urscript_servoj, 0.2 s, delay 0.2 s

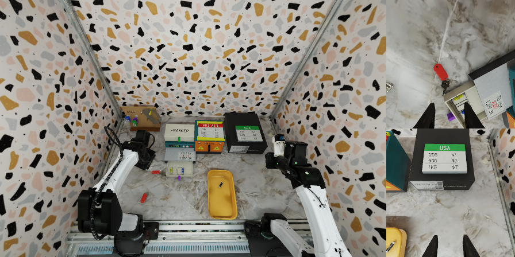R joints -4 54 59 -51 0 -1, 270 -320 243, 69 -4 -72, -4 -100 2, 30. L joints -6 82 64 -57 -1 -72, 295 275 131, 25 -2 -97, 88 -40 24, 35. Camera -100 59 905, 63 -2 -78, -1 -100 2
servoj([-0.0631, 0.9352, 1.0260, -0.8937, 0.0023, -0.0197]) # right
rq_move(174) # right
servoj([-0.1098, 1.4344, 1.1147, -0.9965, -0.0089, -1.2552]) # left
rq_move(162) # left

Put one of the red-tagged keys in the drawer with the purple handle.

servoj([-0.0705, 0.9283, 1.0512, -0.9094, -0.0451, -0.0481]) # right
servoj([-0.1390, 1.6144, 1.1838, -1.0724, -0.0054, -1.6036]) # left
rq_move(158) # left
